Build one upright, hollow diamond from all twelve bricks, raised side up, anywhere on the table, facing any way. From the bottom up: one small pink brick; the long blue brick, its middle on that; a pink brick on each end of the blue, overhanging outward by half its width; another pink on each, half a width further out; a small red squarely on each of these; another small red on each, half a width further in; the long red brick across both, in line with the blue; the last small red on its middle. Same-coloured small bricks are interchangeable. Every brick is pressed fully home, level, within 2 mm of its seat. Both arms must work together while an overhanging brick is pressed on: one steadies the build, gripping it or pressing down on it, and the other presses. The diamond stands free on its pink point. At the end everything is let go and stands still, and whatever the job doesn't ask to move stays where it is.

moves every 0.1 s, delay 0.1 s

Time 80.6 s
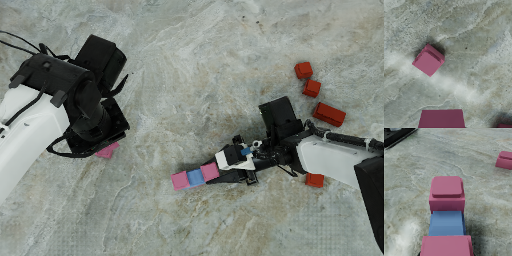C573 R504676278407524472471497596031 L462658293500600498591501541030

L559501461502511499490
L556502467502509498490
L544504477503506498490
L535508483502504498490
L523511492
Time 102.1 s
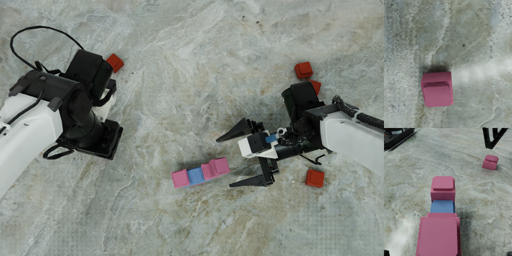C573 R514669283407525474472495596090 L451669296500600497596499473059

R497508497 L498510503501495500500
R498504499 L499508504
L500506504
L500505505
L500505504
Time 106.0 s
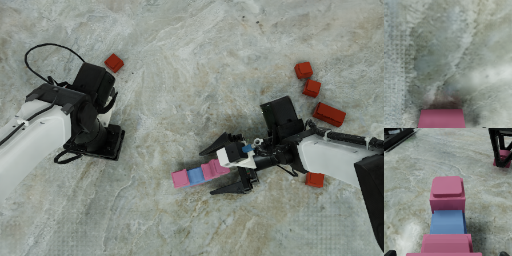C573 R505676279407523473472500596080 L451682297501600497597499478059

hold
R500498501
R500497501
R500497501
R499496501
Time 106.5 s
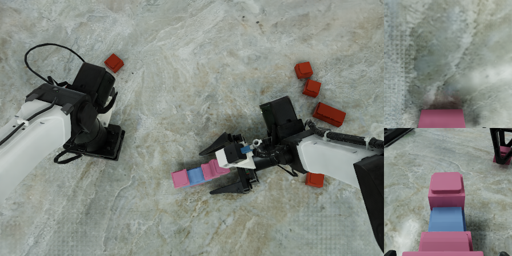C573 R505677279407525474472499596080 L451682297501600497597499477059

R499497501
R500498500
hold
hold
hold
R500499500499500501460 L500499501500500500460
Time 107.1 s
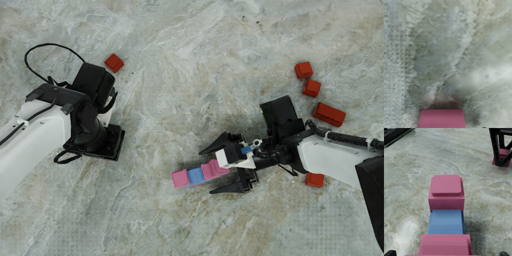C573 R504676279407525474472497596080 L451682297501600497597499477059

R500500500499500501460 L501499501500500500460
R500499500499500501460 L501499501501500500460
R500499500499500500460 L501499501501500500470
R500500500499500500469 L501499501501500500470
R500500500499500500470 L500499501500500500470
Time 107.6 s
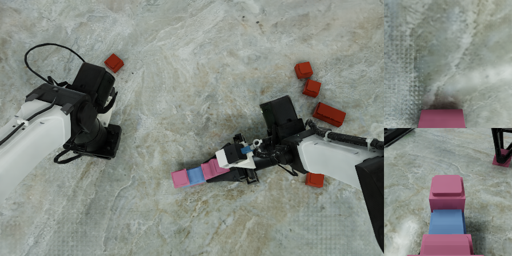C573 R504676279407525474472497596031 L451682297501600497597499477031

R500500500499500500470
L500494498
L499489495498499501490
L503478492498496501490
L507468489498493501490
L521461482499486501490
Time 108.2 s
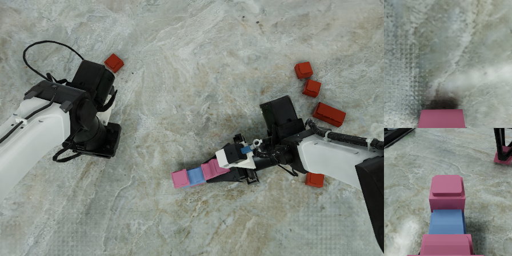C573 R505676279407525473472498596031 L451680297500600496598499479031

L535457474500480501490
L552460465500475501490
L561466458499471501490
L561473457499471501490
L558476459499471501490
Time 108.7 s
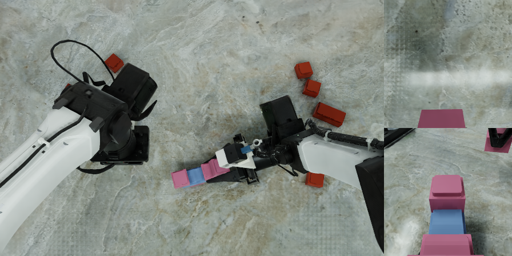C573 R505676279407525473472498596031 L473666287501600498600499500031

L546482468499476500490
L537489475499481500490
L521502483498487501490
L511512489497491503490
L503515493497495503490
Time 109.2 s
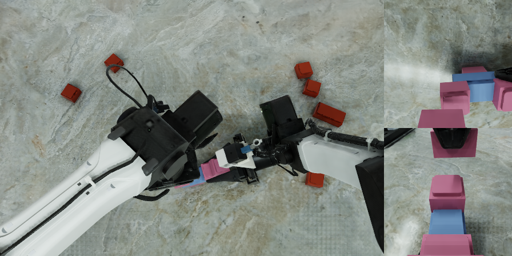C573 R504676279407525473472498596031 L488660280504600501599496517031

L501515495497497502490
L500512496498498502490
L498513495497499503490
L497513494497499503490
L497512493497499503490
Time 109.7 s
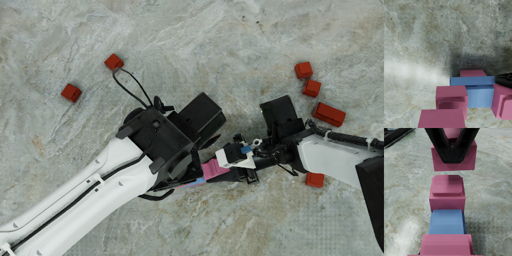C573 R504676279407525473472498596031 L489662280503600501598497520031

L497510493497499503490
L497509493497499503490
L497509493497499503490
L497509493497499503490
L497508494497500503490
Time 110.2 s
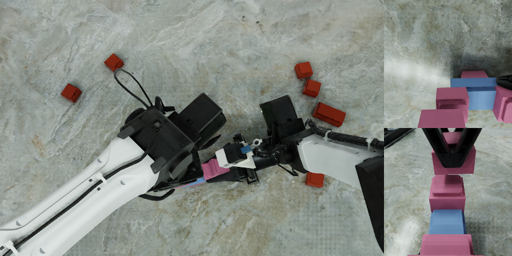C573 R504676279407525473472498596031 L489663280503600500598497521031

L497506495
L498502497
L498500497
L499499498
hold
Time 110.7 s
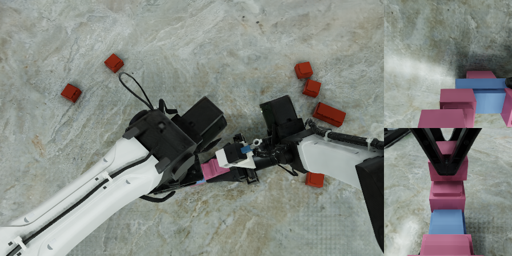C573 R504676279407525473472498596031 L489665279501600498598500521031

hold
hold
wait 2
L500502500
L499505500
L499506500
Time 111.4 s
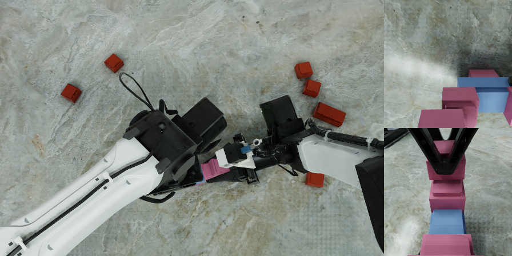C573 R504676279407525473472498596031 L488666278500600497598501520031

L501504502
L503502503
L503502503
L503502503
L502502503
L503502503
L502502503
L502502502
L501498501
L500494500
L500494500
L500494501
L501494501
L501494501
L501494501
L501494501
L501494501
L501494501
L501494501
L501495501
L501496501
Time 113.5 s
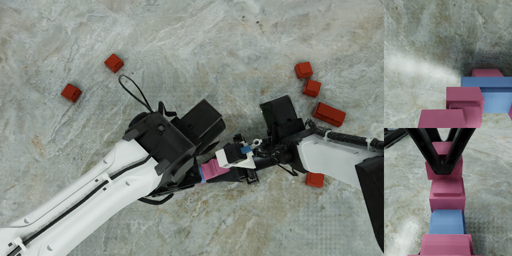C573 R504676279407525473472498596031 L488666278500600498598501520031

L500498500
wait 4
L501502502
L501503503
L501503503
L501503503
L501503503
L501503503
L501503502
L502503501
L501503501
L501503501
L501503501
L501503500
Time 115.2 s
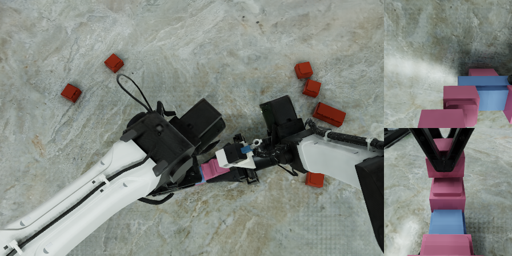C573 R504676279407525473472498596031 L488665278501600498598500520031

L500503500
hold
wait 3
L499503500
L499505500
L499505500
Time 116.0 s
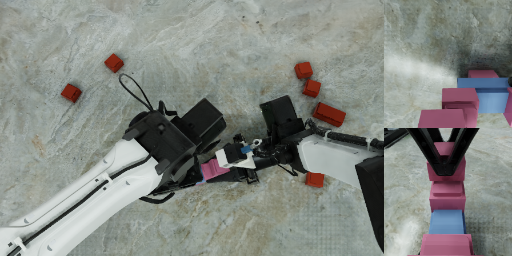C573 R504676279407525473472498596031 L488666279501600498598500520031

L498505499
L497505497
L497505497
L496504497
L496504497
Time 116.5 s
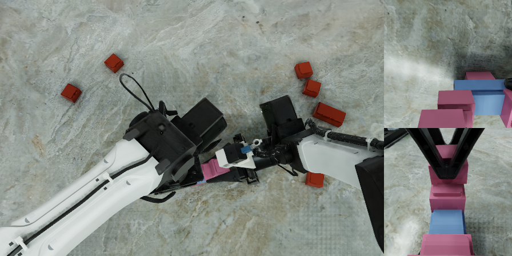C573 R504676279407525473472498596031 L489666279501600499598499520031

L497503497
L498502498
L498502498
L498502499
L498501499
L498501499
L498501499
L499497500
L500493500
L500493500
L500494500
L501494501
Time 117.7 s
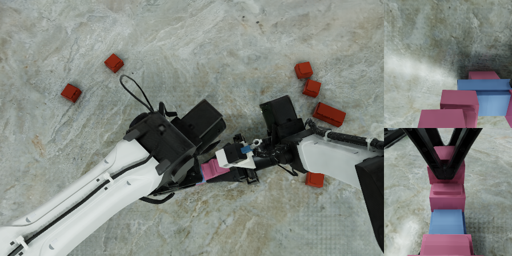C573 R504676279407525473472498596031 L488667278500600498598500520031

L501494501
L501494501
L501494501
L501495501
L502496502
L501498501
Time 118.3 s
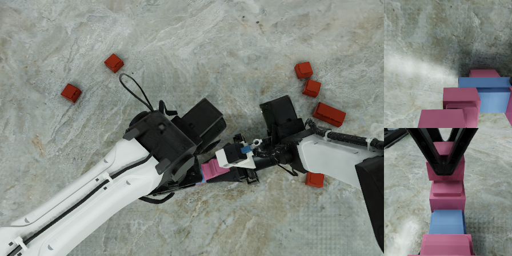C573 R504676279407525473472498596031 L488666278500600498598501520031

L501499501
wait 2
L500501500
L499503500
L499503500
L499503500
L499503500
L499503500
L499503500
L499501500
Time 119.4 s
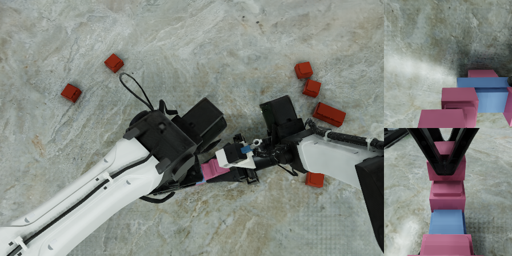C573 R504676279407525473472498596031 L488666278500600498598500520031

hold
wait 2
L499502501
L498504502
L499503502
hold
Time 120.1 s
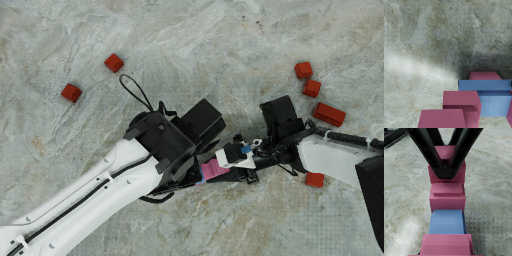C573 R504676279407525473472498596031 L488667278500600498598500520031

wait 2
L502503501500500499490
L505505501
L505505501
L507506501500500498490
L509507502500501497490
L509508502500501497490
L510508502500501497490
L510508502501500497490
L509507503501500497490
L509506503501500497490
L509505503501500497490
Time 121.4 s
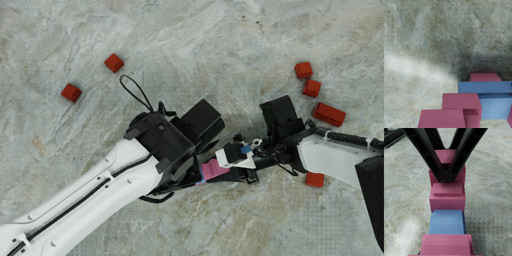C573 R504676279407525473472498596031 L488668279501600497598500520031

L509505503501500497490
L509505503
L509505503501500497490
L509505503501500497490
L504502501500500499490
L500499500
L500499500500500500526
L500499500500500500526
L500499500500500500523
L497499497
L495499496
L495499496
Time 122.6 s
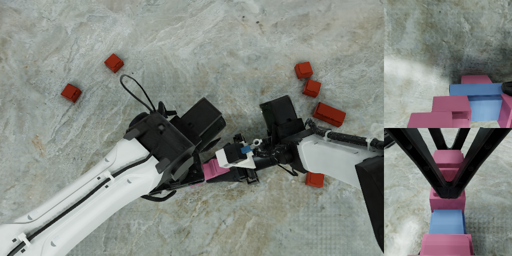C573 R504676279407525473472498596031 L490668280504600499598497520055

L493493494497500503500
L492488492497501504500
L492475496498503503500
L494464501499504501500
L488461514501510499500
